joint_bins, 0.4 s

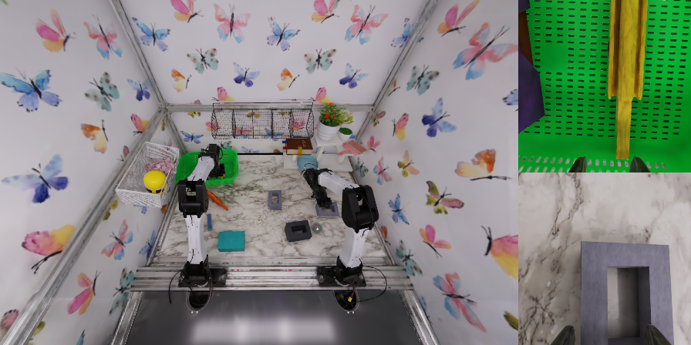R joints 14 115 84 -70 30 105, 338 -309 71, -4 -51 -86, -100 0 5, 45. L joints -1 132 117 -55 -4 -12, 524 306 87, 33 7 -94, 18 -98 -1, 31. Camera -124 59 888, 64 0 -77, 0 -100 0

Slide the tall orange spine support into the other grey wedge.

134 129 144 119 127 135 124 100 67 28 190 70 76 84
